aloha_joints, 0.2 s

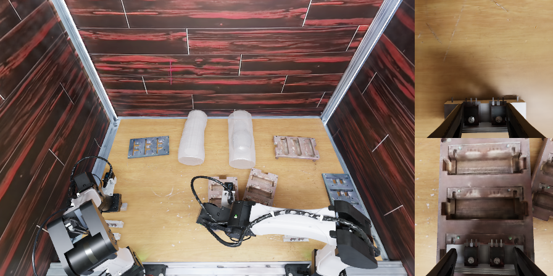R joints 74 96 69 -51 28 72, 173 -1 105, 50 5 -87, -1 -100 -6, 62. L joints 35 84 40 -28 10 31, 248 440 24, 33 1 -94, 3 -100 0, 44. Camera -111 57 890, 63 0 -78, 0 -100 -1
[0.613, 1.468, 0.693, -0.497, 0.182, 0.546, 0.50, 1.284, 1.672, 1.209, -0.883, 0.483, 1.252, 0.70]

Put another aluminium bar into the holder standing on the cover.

[0.609, 1.405, 0.749, -0.661, 0.180, 0.522, 0.00, 1.281, 1.653, 1.270, -0.959, 0.478, 1.246, 0.70]
